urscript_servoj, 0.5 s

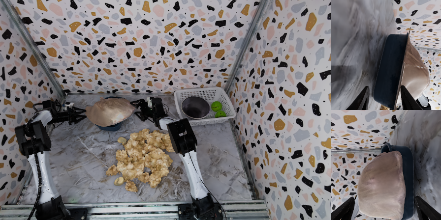R joints 21 143 97 30 -40 80, 560 21 97, 47 86 -21, -9 -20 -98, 84. L joints 19 153 120 -39 71 -24, 557 336 52, 42 -85 -31, 20 -25 95, 44. Camera -130 -106 930, 63 -6 -78, -5 -100 4
servoj([0.3596, 2.4981, 1.6905, 0.5265, -0.6992, 1.3880]) # right
rq_move(17) # right
servoj([0.3285, 2.6626, 2.0955, -0.6776, 1.2310, -0.4223]) # left
rq_move(131) # left

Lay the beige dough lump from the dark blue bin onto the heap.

servoj([0.3996, 2.5776, 1.8433, 0.4508, -0.6627, 1.4082]) # right
rq_move(32) # right
servoj([0.2759, 2.6211, 2.0658, -0.4990, 1.1903, -0.5597]) # left
rq_move(146) # left
